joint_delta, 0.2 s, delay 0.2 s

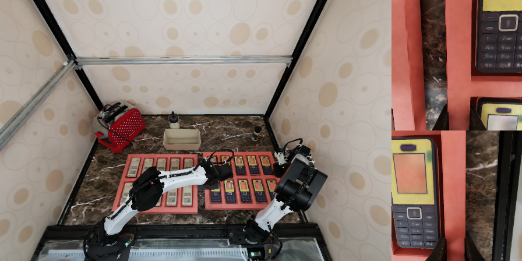R joints -40 101 61 -39 -11 -39, 283 -502 30, 27 3 -96, -1 -100 -4, 22. L joints -66 135 112 -61 -16 -66, 229 -119 28, 29 2 -96, 0 -100 -2, 22. Camera -129 -55 885, 64 -1 -77, -1 -100 0

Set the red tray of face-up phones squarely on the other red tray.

R501471537438504501488 L498493559429497499487
